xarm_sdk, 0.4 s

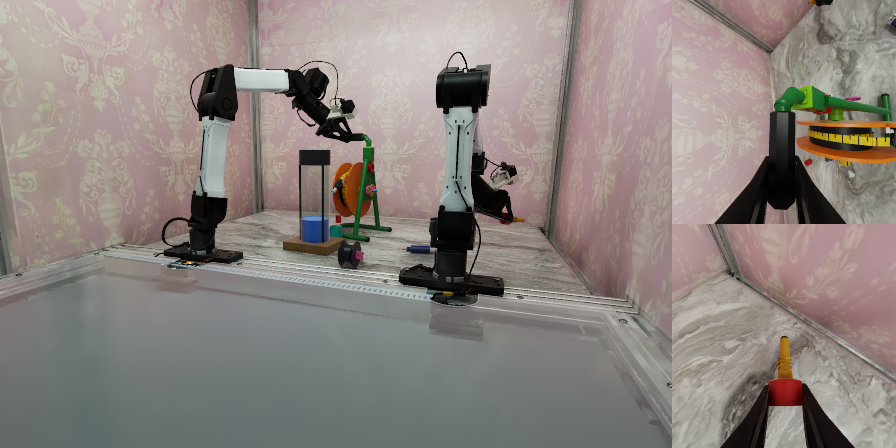R 361 -419 92, 51 -60 -62, -76 -65 1, 31. L 407 53 313, 50 -63 -60, -70 12 -70, 23. Camera -796 -343 273, 92 33 -19, 34 -94 0
right.set_servo_cartesian([360.7, -418.9, 92.4, 179.3, -52.0, -48.6])
right.set_gripper_position(286)
left.set_servo_cartesian([407.0, 53.3, 312.7, -130.5, -22.4, -123.7])
left.set_gripper_position(213)

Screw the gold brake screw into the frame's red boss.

right.set_servo_cartesian([360.9, -314.0, 142.9, 169.0, -53.5, 1.7])
right.set_gripper_position(0)
left.set_servo_cartesian([407.0, 53.2, 312.9, -130.4, -22.4, -123.8])
left.set_gripper_position(0)
